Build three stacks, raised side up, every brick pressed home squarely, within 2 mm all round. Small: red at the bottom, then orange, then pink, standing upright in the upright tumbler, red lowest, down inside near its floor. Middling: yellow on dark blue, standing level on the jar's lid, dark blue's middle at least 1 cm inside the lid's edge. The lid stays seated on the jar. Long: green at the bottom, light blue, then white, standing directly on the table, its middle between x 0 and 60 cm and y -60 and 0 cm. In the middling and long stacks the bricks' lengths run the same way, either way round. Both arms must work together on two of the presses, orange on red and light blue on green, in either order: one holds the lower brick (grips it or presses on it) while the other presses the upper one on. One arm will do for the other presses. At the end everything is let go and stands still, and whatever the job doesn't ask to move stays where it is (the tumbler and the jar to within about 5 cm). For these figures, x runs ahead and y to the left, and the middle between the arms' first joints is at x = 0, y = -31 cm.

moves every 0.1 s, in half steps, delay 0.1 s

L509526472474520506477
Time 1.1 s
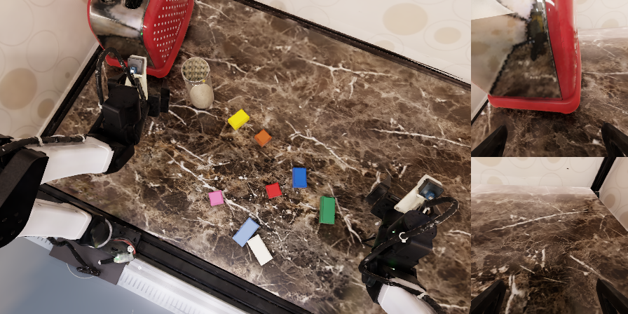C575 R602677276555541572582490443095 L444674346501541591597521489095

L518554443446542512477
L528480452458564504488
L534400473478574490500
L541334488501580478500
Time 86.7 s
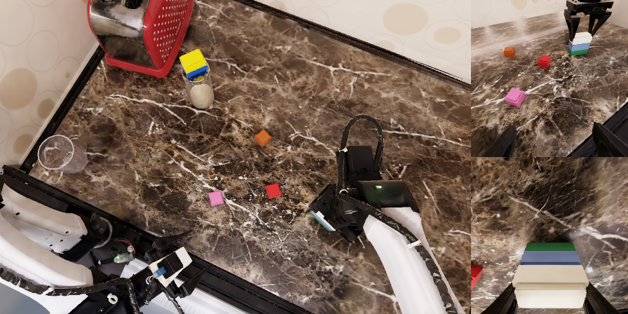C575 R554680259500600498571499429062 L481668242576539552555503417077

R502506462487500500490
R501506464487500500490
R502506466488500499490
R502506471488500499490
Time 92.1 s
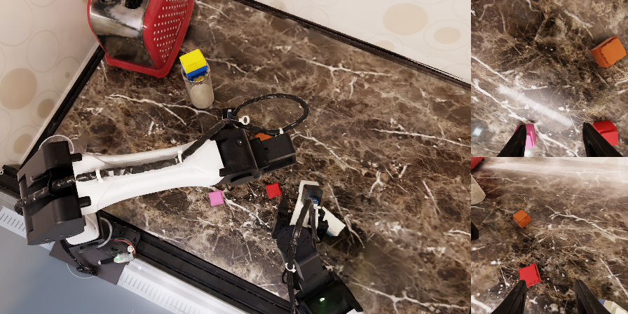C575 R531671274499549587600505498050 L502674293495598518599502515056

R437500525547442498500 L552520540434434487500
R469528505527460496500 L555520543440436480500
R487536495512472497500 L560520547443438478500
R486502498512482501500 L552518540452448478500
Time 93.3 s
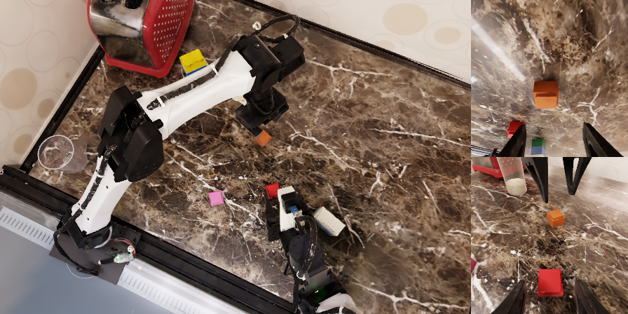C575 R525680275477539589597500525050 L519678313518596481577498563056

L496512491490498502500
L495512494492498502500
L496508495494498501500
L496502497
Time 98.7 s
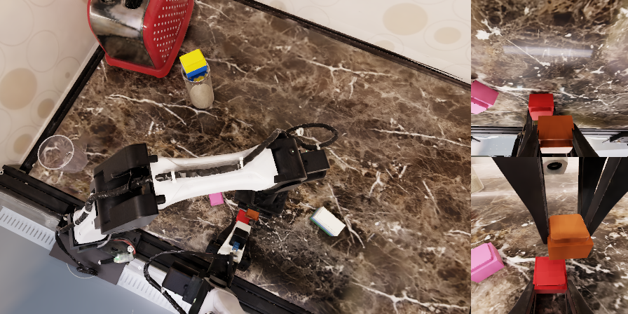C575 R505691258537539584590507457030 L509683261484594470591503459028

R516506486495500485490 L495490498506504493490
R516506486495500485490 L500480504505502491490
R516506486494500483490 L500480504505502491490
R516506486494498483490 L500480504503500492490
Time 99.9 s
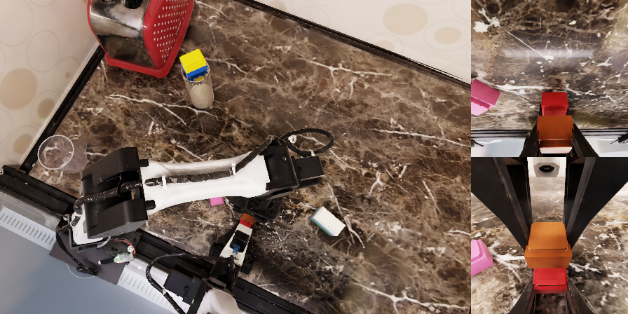C575 R507691256540537584590500457030 L508681261487595473591500458029

hold
hold
R500502500498500501514 L499508494499502503490
R498502501498500501505 L498512486
R498502501 L499516483499504503490
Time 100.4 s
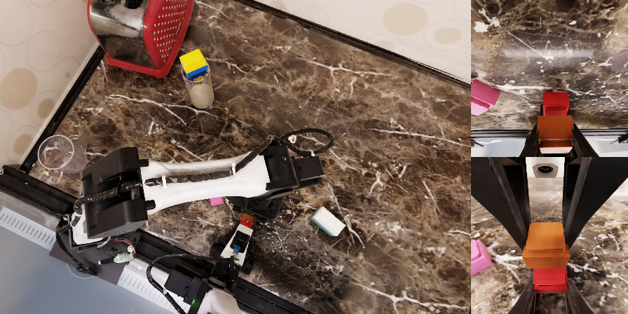C575 R508691256540538584590500457035 L508681261487595473591500458028

R496496502 L497518479
R497496504502500499493 L500516485
R497496504502500499493 L499514489
R496496502 L499512494
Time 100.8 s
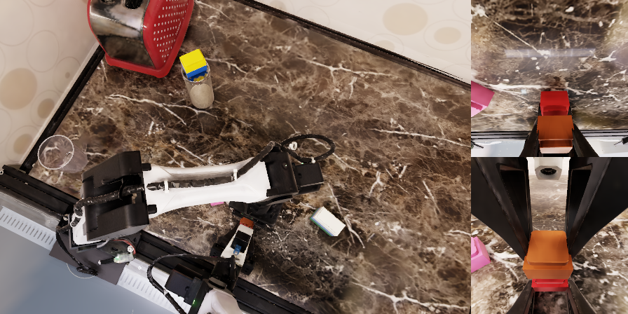C575 R508692256539539583590500457031 L508683259487595473590500456029

R496496502 L497510495
R499496503 L497510495
R497496504 L497508495
R497496504 L497508495
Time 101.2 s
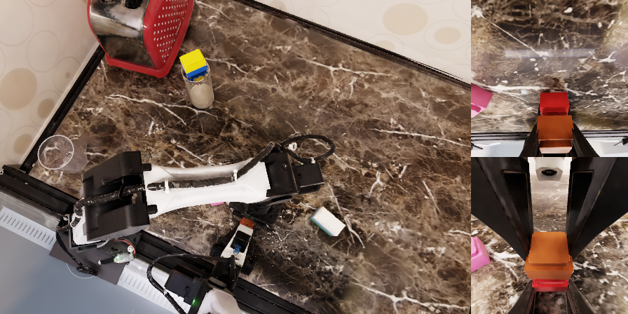C575 R508692256540539583590500457031 L508683259487595473590500456030

R497496504 L497508495
R497496504 L497508495
R499496503 L498506496
R499498503 L499506498
L499506498
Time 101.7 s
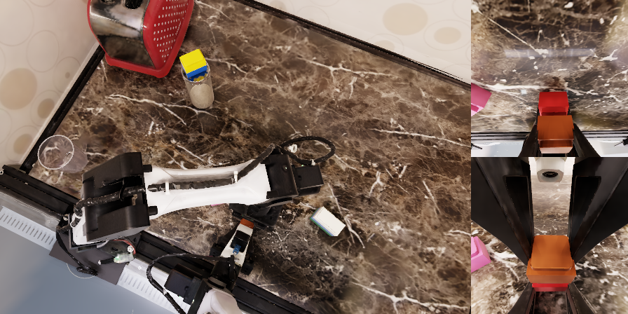C575 R507692256540539583590499457031 L508683258486595473590500456030

L499506498
L500504500
hold
hold
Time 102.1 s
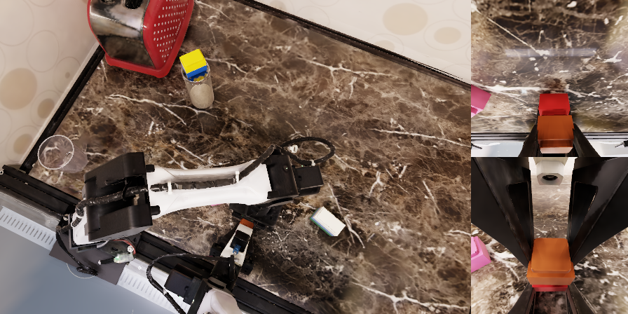C575 R507692256540539583590500457031 L508684258485595473590501456030

hold
hold
hold
hold
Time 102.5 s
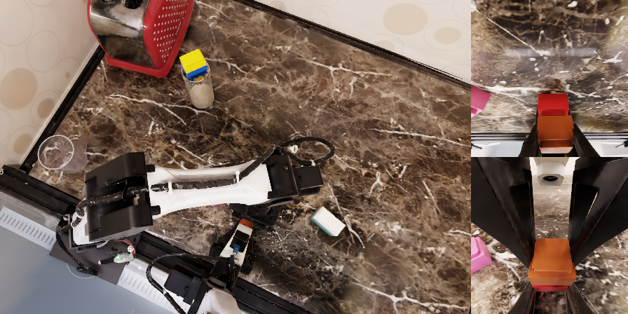C575 R507692256539539583590500457031 L508684258485595473590501456030

hold
L500498500500496500490
hold
hold
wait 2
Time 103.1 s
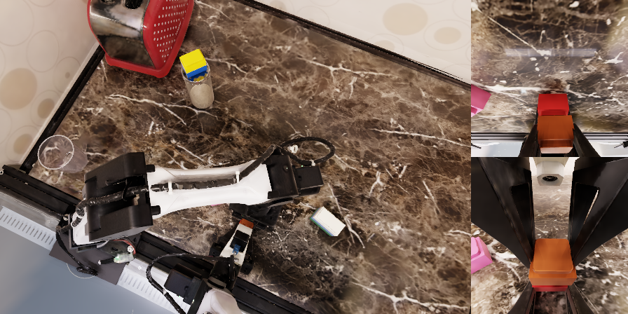C575 R507692256539538584590500457031 L508684258485595473590502457030

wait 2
L501500502
L499502503
L499506503501500502490
L496508502500500504490
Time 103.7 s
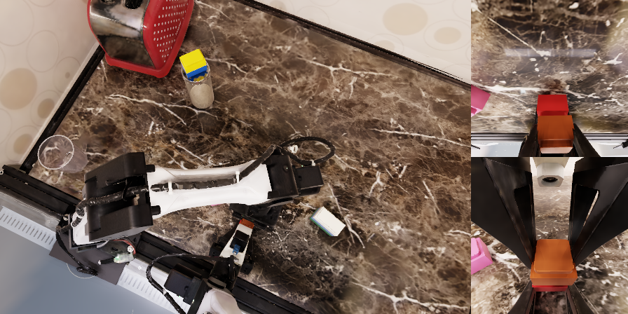C575 R507691256539538584590500457031 L508684258486595473591502458030

L496510502
L496514502
L496514500
L496514500
L496514500
L496514500
L494514501
L495512503
L496510500
L496510500
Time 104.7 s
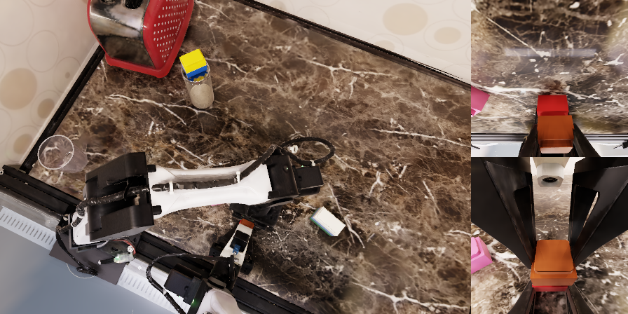C575 R507692256539539583590500457031 L508685258486595472591502458030

L496510500
L496510500
L494508501
L491506504
L488508503
L486506502
L483506501500500504490
L481508502499500507490
L478508501499500507490
L476506500500500509490
L474506501500500509490
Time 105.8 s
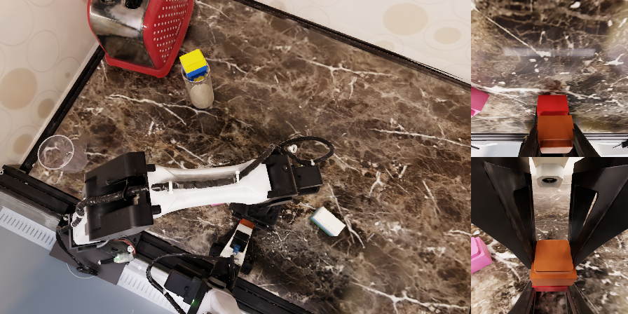C575 R507692256539539583590500457031 L508685258486595472591501458030

L471508500501502511490
L472506502501502511490
L472506502501502511490
L472506502501502511490
L472506502501502511490
L472506502501500511490
L471508500501500511490
L472506502501502511490
L472506502501502511490
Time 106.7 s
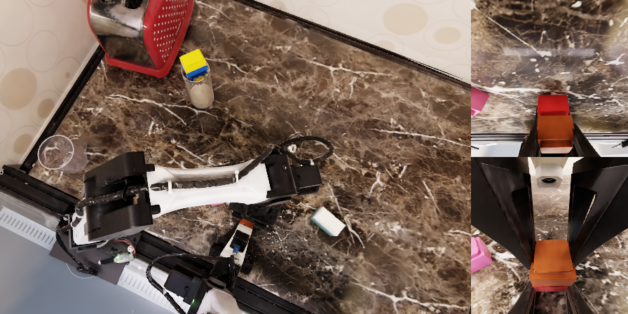C575 R507692256539539583590500457031 L508685258486595472591501458030

L470506503501502511490
L470508503501502511490
L469508504501502511490
L466506503501502513490
L466506503500502513490
L463506502500502515490
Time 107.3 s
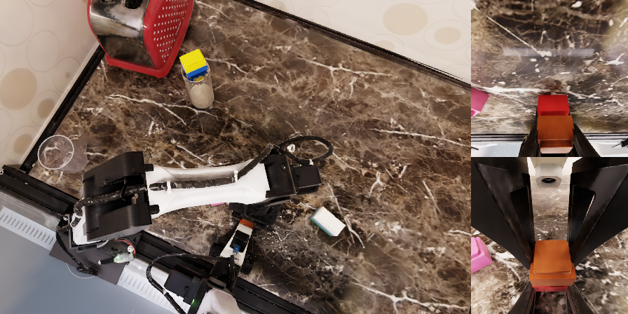C575 R507692256539538584590500457031 L508685258487595472591500458030

L461506502500502515490
L459506502500502515490
L459506502500502515490
L457506502501502517490
L459506502501502517490
L459504502501502517490
L461502502501502517490
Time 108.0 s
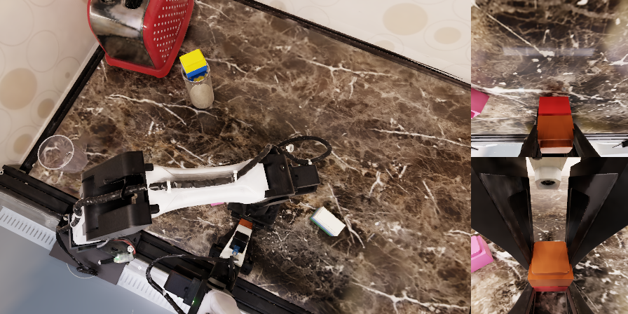C575 R507692256539538584591500458031 L507685258487595471591500459030

L461502502501502517490
L461502502501502517490
L461502502501502517490
L461502502501502517490
L461502502501502517490
L475510503505502511490
L488520503507502506490
L483526506506502508490
L478530510508502512490
L475534512509502514490
L470538512509502515490
